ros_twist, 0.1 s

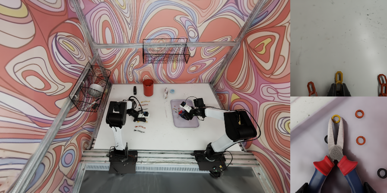R 327 -194 26, 37 44 -82, 76 -65 -1, 67. L 275 153 16, -18 -68 -71, -97 26 0, 8. Camera -154 115 880, 63 3 -78, 0 -100 -4

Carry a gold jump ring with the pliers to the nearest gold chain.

right_twist: {linear: {x: 0.001, y: -0.001, z: 0.041}, angular: {x: 0.00, y: 0.03, z: 0.00}}
right_gripper: {position: 0.060}
left_twist: {linear: {x: -0.001, y: -0.002, z: -0.010}, angular: {x: -0.01, y: 0.03, z: 0.00}}
left_gripper: {position: 0.006}
